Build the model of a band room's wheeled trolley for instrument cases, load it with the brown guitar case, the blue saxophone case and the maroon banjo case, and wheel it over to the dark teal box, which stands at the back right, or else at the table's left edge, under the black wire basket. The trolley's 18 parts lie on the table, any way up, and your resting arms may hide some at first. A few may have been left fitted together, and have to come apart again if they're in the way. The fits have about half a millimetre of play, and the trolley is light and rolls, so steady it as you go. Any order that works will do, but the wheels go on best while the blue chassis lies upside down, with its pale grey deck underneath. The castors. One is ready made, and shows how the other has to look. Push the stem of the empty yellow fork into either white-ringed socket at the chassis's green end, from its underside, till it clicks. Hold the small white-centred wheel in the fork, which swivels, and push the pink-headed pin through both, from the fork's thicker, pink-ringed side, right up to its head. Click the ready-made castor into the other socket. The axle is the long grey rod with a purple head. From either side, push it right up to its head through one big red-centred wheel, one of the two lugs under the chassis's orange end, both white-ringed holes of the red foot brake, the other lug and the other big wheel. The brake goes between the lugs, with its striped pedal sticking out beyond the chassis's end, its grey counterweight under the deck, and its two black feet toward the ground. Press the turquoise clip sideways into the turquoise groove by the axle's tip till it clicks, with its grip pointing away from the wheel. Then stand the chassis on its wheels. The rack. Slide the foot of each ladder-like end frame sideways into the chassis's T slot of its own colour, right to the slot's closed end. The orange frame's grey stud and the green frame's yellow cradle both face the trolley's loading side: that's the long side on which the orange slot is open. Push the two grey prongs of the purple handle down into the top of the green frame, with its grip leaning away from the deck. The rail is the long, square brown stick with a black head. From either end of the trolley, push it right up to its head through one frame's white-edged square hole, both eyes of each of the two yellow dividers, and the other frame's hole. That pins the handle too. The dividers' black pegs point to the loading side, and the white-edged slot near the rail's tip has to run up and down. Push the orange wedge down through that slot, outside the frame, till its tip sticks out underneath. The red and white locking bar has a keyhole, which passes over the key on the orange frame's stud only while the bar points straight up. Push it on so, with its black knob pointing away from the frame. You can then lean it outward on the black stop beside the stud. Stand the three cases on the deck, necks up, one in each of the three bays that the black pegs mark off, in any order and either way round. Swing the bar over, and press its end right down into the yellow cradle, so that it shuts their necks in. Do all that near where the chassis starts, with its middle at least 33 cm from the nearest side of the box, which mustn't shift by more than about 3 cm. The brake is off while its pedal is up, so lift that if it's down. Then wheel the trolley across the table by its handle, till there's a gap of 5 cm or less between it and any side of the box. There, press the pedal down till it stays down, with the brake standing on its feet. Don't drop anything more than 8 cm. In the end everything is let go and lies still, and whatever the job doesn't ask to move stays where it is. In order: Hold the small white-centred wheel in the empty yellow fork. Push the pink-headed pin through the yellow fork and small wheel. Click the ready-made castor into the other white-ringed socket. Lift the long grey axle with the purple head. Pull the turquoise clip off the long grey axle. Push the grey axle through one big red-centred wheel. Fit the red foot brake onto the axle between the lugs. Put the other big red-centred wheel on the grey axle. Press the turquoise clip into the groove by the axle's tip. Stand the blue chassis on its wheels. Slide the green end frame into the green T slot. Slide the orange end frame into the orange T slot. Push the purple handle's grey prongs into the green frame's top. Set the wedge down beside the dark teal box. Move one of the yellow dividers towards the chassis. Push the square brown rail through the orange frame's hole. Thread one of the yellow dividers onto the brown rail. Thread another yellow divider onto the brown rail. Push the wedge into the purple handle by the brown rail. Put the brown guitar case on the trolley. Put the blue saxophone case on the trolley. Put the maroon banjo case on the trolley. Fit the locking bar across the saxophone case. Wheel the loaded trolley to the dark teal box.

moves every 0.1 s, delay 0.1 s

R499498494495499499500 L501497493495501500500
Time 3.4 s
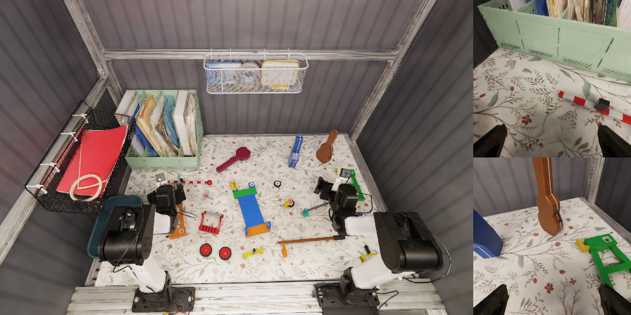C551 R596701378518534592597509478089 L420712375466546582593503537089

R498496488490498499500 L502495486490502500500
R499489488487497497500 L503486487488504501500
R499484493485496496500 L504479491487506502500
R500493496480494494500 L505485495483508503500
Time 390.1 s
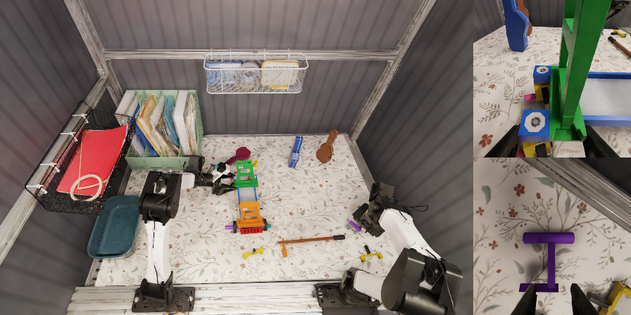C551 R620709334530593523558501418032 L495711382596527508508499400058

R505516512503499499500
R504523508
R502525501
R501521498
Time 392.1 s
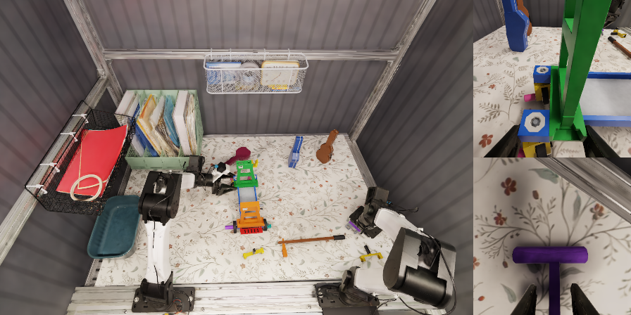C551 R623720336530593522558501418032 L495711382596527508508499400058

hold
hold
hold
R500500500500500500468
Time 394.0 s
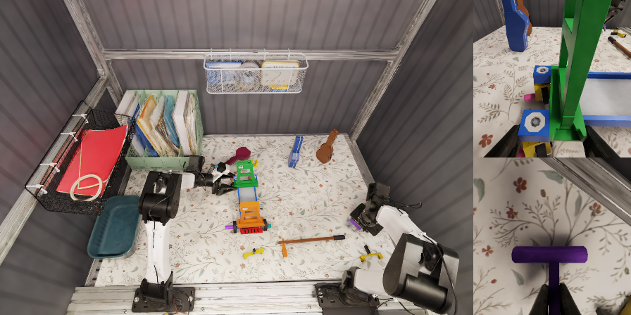C551 R620713337528593523561501421009 L495711382596527508508499400058

R472443521505486489492
R469443519506485489492
R466443520507486489492
R466443521509487489492
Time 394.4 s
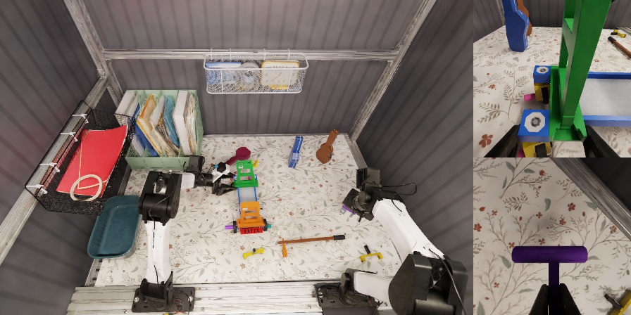C551 R609696347530588536576500435009 L495711382596527508508499400058

R463447523509489490492
R462450525510490491492
R465458523508493492492
R469467520507495493492
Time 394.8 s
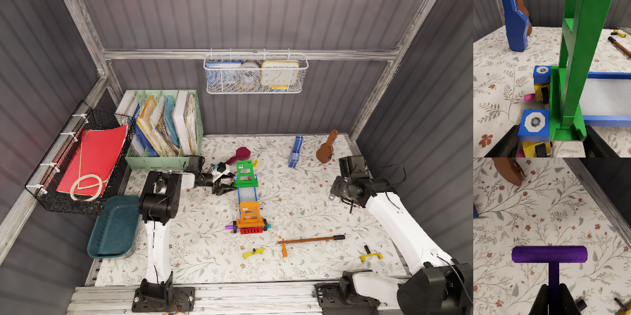C551 R594681356528582550587500451009 L495711382596527508508499400058

R472472516506496494492
R484479510505499495492
R482477510506499496492
R478475510507498496492
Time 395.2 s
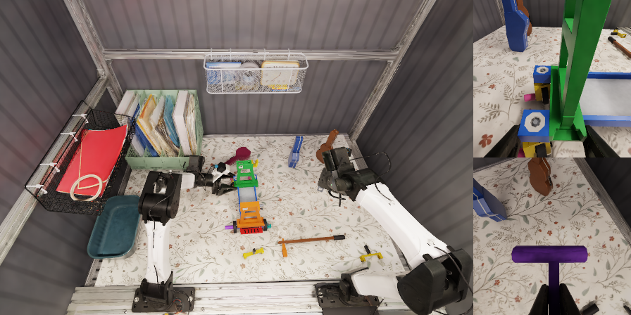C551 R584675361527579556591498459009 L495711382596527508508499400058

R468471513508496497492
R477476510507498498492
R478477509507499498492
R476477508507498498492
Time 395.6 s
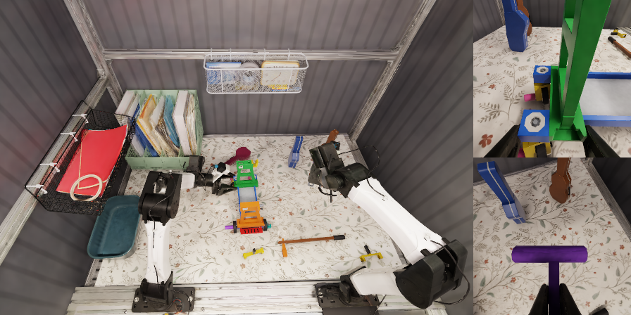C551 R574669364524576561594498466009 L495711382596527508508499400058

R466473510509495498492
R474476508508497498492
R475476510508498499492
R473476513509498499492
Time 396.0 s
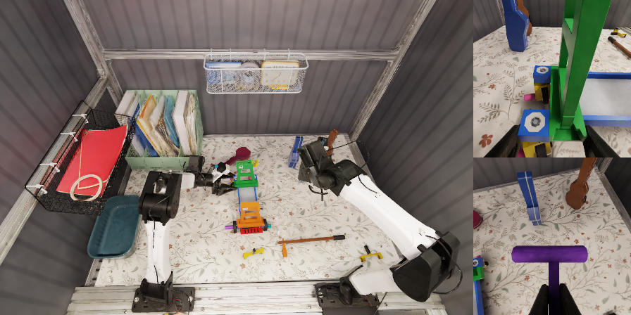C551 R563665366519573566597498474009 L495711382596527508508499400058

R465474515509496500492
R474478511508497500492
R473478515509497500492
R471477517510496500492
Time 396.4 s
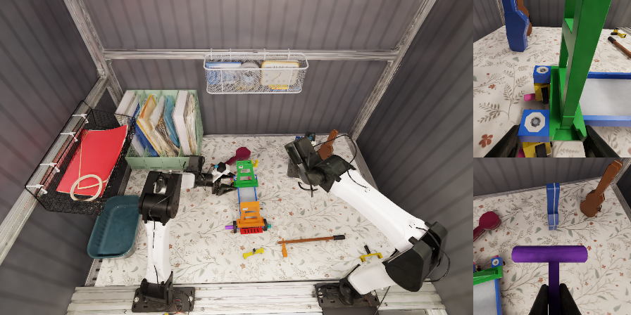C551 R554662369515570570598499480009 L495711382596527508508499400058

R463475522511494501492
R471478518509496501492
R471478518509496501492
R468478519510496500492
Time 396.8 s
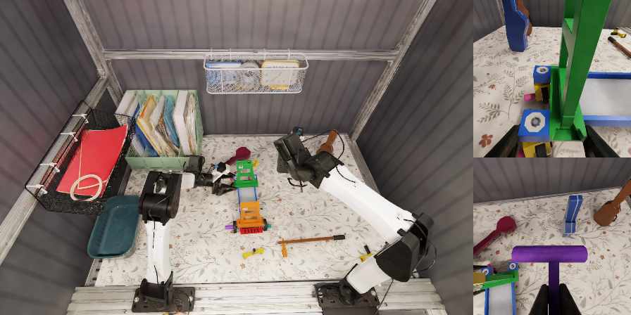C551 R543659374509567574599500487009 L495711382596527508508499400058

R462477521510495500492
R458479521510494501492
R458479521511494501492
R460479518511494501492
